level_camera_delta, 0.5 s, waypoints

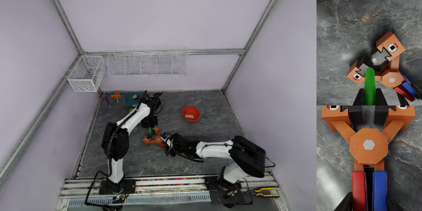R 61 844 330, -52 76 40, 61 0 79, 40. L -56 755 415, -1 100 -2, 99 1 14, 15. Camera 873, 0 78 63, 100 0 0

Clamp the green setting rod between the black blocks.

R500500500500500500460 L502513503501498500485
